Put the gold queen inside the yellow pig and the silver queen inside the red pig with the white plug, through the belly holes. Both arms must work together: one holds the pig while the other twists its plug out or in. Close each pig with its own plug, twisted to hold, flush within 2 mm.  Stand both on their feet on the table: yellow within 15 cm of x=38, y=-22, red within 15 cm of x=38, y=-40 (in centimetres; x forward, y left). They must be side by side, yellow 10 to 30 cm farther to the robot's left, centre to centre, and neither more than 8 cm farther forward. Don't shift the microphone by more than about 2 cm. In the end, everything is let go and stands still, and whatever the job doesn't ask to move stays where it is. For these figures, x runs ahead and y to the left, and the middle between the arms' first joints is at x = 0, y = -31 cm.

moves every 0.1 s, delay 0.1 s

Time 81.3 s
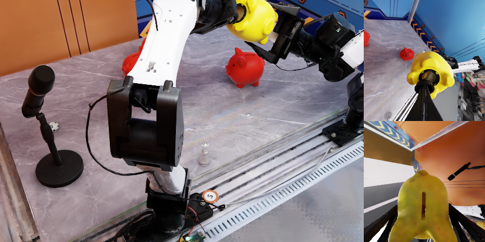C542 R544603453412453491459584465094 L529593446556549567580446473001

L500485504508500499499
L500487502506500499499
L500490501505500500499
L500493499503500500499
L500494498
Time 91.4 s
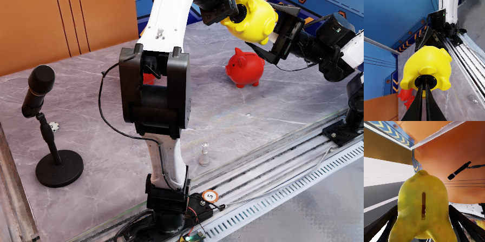C542 R544603452412453490459584465094 L529588446560560553522552417007

R492531502511505489490 L493491483
R489545501516506484490 L497497487
R487556501518506479490 L496495491
R486562502520506477490 L496494492
R486563502521505477490 L496493493
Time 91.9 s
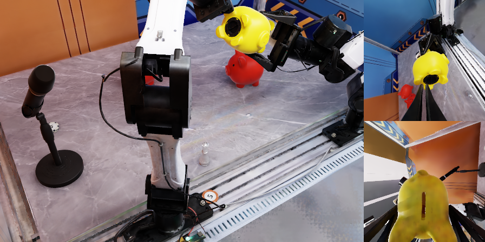C542 R541614452406468486471594484094 L528588444561561551520550416007

R488562502522504477490 L496493494
R489562502522503477490 L497492495
R489560502523502478490 L498494496
R490557503523501479490 L500496498
R489551504524500479490
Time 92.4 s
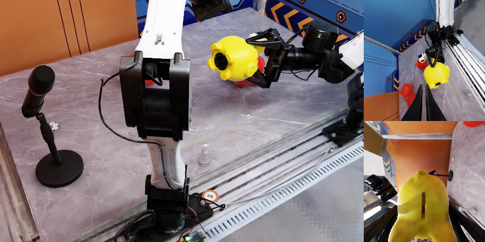C542 R538631452402493483492599508094 L528586442561560553521552417007

R489544505524499481490
R488538507525497482490 L500501502
R488539508524497482490
R488537509524496481490
R489535508524495481490 L500502501
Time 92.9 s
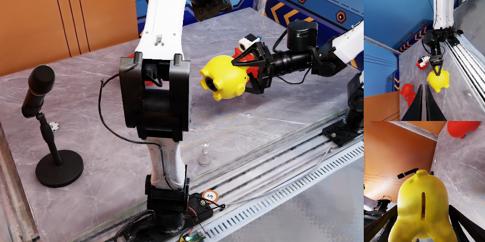C542 R533641454403517481509593536094 L528586442561560553521552417007

R489530509524494481490 L500502501
R489529511524494481490 L500502502
R490527513524494480490 L500502501
R491526515524494480490 L500501501
R491524516524494480490 L500501501
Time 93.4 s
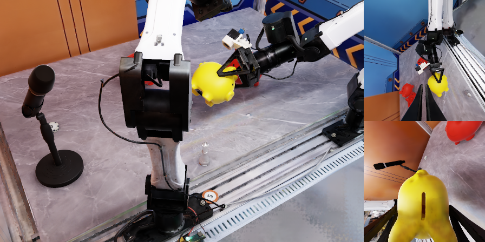C542 R526644457410538481519576562094 L528586442561560553521552417007

R492523517524494479490 L500501501
R494522518523495478490
R496521518523495478490
R498520519523495477490
R499521518523494476490
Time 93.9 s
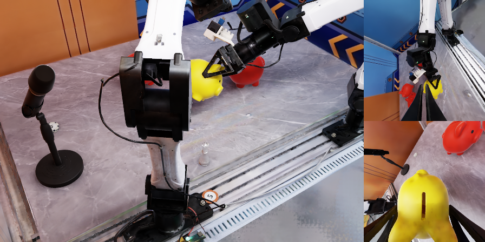C542 R518645464419558489525551582094 L528586442561560552521552417007

R501521519522494476490
R503521520522494475490
R506522520522494475490
R507523520522494474490
R509527519521495475490
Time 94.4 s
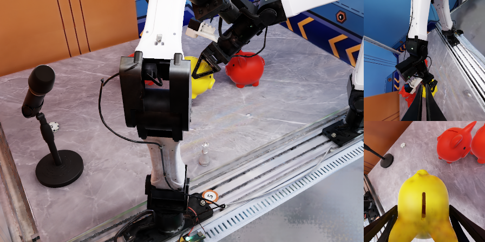C542 R512646472435576502525519595094 L528586442561560552521552417007

R511530518519496476490
R514529515514498479490
R515527511509499484490
R514523507505500489490
R512520505503500492490
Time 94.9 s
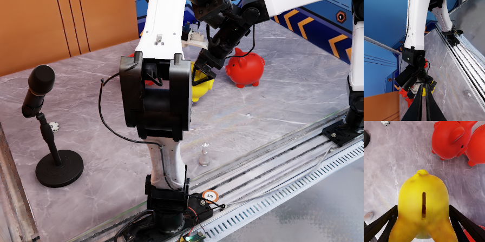C542 R512651475446584510523503597094 L528586442561560552521552417007

R511522504502501493490
R511525503502501493490
R511527503501501492490
R511527502501501493490
R510523502501501493490
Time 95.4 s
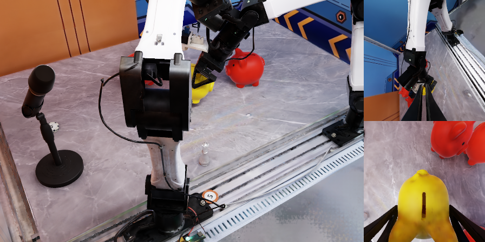C542 R512654475447584511523501597094 L528586442561560552521552417007

R511519502501501494490
R510516502501501494490
R510516502501501494490
R511516502501501494490
R511516502501501493490
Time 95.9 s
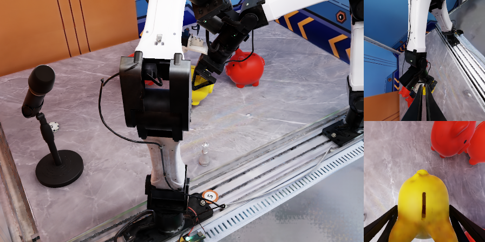C542 R513656476448584512523500597094 L528586442561560552521552417007

R510514501500501494490
R507510501500501495490
R506506500500501497490
R504503500
R503502499
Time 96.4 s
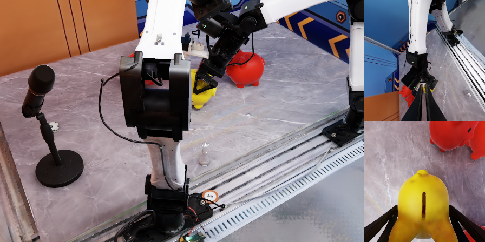C542 R514659476451586513523499597094 L528586442561560552521552417007

R501500499
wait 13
R500501500
R500504500
R500507500
R499508500
R498509501
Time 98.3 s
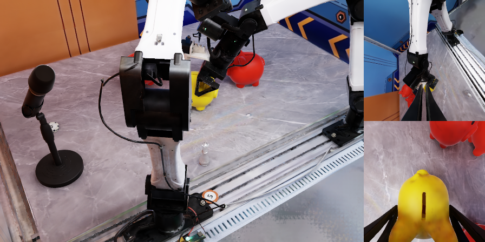C542 R516661476453587513524499597094 L528586442561560552521552417007

R496509501
R497510501
R497511501
R498514500
R499516500
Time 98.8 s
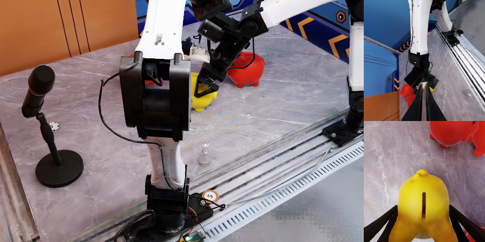C542 R515662476450586513524499597094 L528586442561560552521552417007

R501519500
R500500500500500500490
R500500500
hold
hold
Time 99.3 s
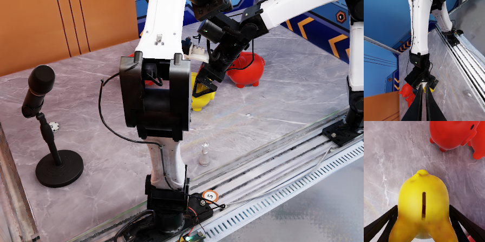C542 R514662476448584514524499597094 L528586442561560552521552417007

R501501500500500499514
hold
R501500500
hold
R504495499
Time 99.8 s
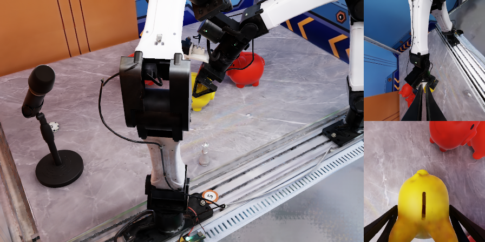C542 R514662476449585514524499597094 L528586442561560552521552417007

R506491498
R513475497
R520459496
R532448503504497501500
R540448510506494498500
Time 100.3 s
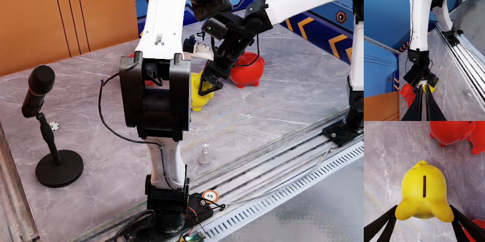C542 R520654474451586513523498597094 L528586442561560552521552417007

R545461512508491493500
R548475513509489489500
R547486508508488487500
R548491510510487486500
R549492513512487486500
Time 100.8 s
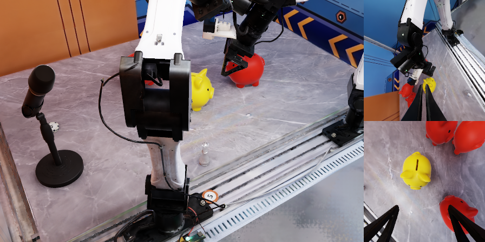C542 R535643478457589516512488599094 L528586442561560552521552417007

R539494513511489489500
R537500519511490488500
R537507525512490487500
R534510526511491487500
R533509527510491488500
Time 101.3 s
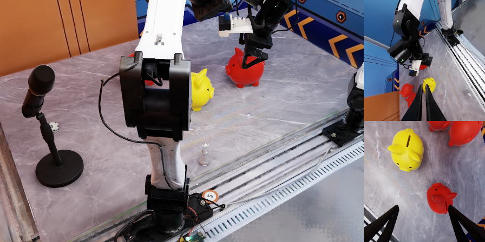C542 R548641487468592524498474596094 L528586442560560552521552417007

R527507525509490490500
R526507524509491490500
R522507520508492491500
R516505514506493494500
R511507511504495496500
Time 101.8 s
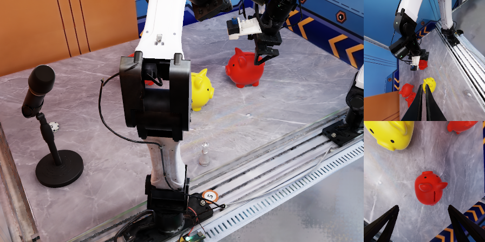C542 R555643494475592529488467594094 L528586442560560552521552417007

R508509509503496497500
R505510508503497498500
R504510508502498499500
R503511508
R503511509502499499500
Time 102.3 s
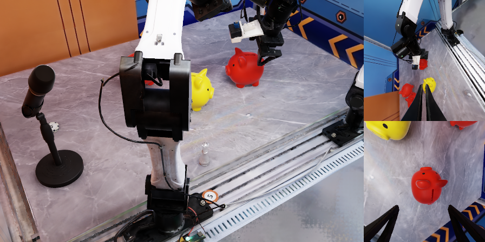C542 R557645497476592531485465592094 L528586442560560552521552417007

R502512508
R502511507
R502510505
R502509504
R503508503
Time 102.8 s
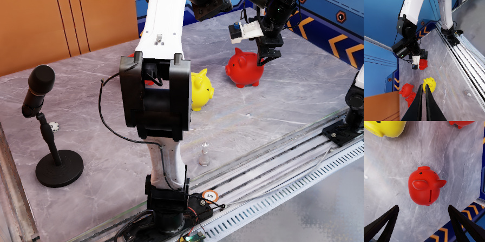C542 R556646498476592532484464592094 L528586442560560552521552417007

R503509502
R503509502
R503507502
R501504502
hold
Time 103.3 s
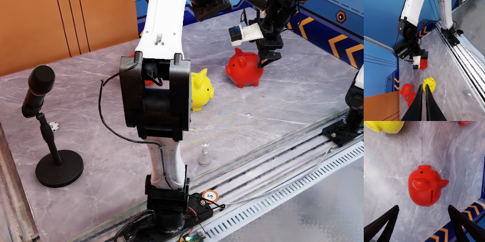C542 R557648499477592532484464592094 L528586442560560552521552417007

hold
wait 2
R500503500
R499505502
R499506503
R498507504
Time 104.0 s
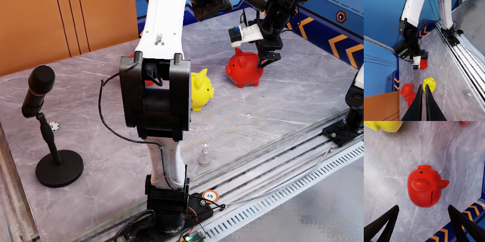C542 R557650499477592532483464592094 L528586442560560552521552417007

R498507504500499501500
R497506503
R496506503
R495506503
R496506502
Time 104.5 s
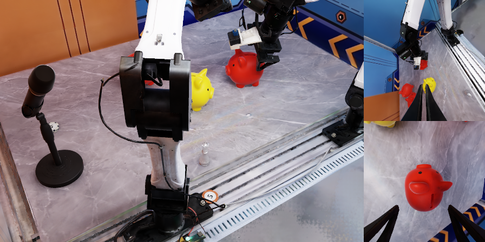C542 R557653501477592532483464592094 L528586442560560552521552417007

R496506502
R496506502
R496506502
R496507502
R496507503
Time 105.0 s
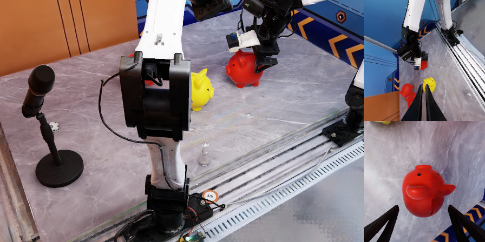C542 R556655502477592532483463592094 L528586442560560552521552417007

R496506502
R496507502
R496507502
R496507502
R496507502
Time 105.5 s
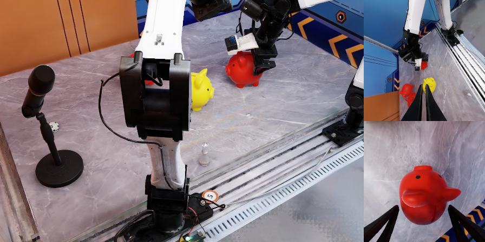C542 R556659503478592533483463591094 L528586442560560552521552417007

R495506502
R495506502
R496504501
R497502500
R498501499
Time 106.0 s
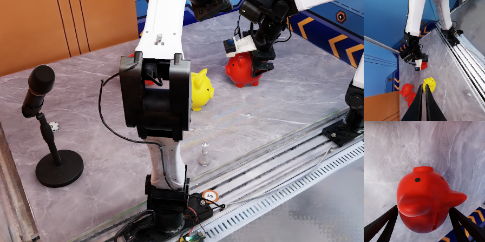C542 R555660504477592533483463591095 L528586442560560552521552417007

R498501499
R498501498
R498501498
R499501498
R499501498
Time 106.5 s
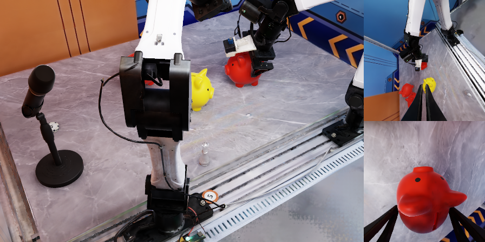C542 R554660504476591533483463591095 L528586442560560552521552417007

R499501498
R500501498
R500501498
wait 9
R501501499500500499460
R501501499500500499460
R501501499499500499460
R501501500500500499460
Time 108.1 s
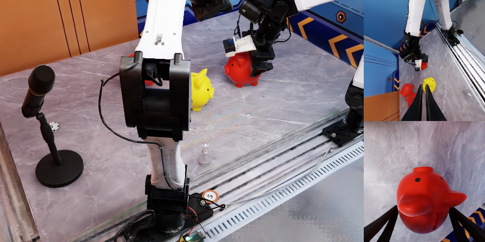C542 R554660504476591533483463591094 L528586442560560552521552417007

R501501500500500499460
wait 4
R500486500 L506508504500507500500
R500471500 L512515507500513501500
R500465495496502506490 L520524512500517500500
R497462494494504513490 L527529514500518499500
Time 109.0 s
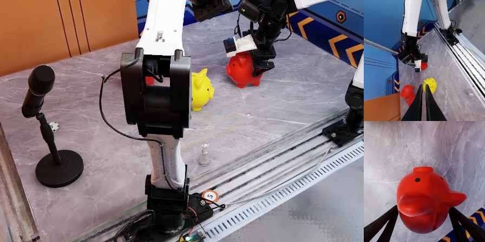C542 R555658503479594528482468593094 L529589444563561548514552416007

R495468490492506520490 L530527515501513498500
R493471490492508524490 L533522515502509498500
R490476489492509527490 L524511511503505497500
R488481488490510527490 L513504509503502497500
R485480490490510528490 L504501507
